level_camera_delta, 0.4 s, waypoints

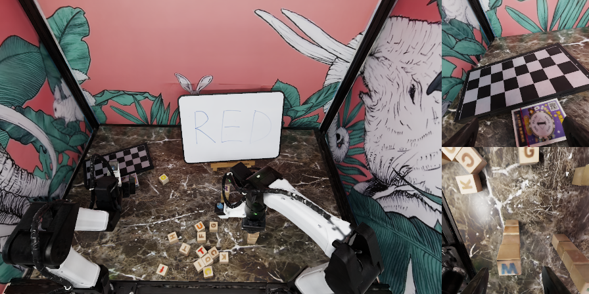R 108 747 307, 1 100 0, 8 0 100, 54. L -396 808 504, -30 40 87, 95 23 22, 93. Camera 893, 1 77 64, 100 -2 0

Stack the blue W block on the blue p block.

R505497567492500496500 L500500500500500500501
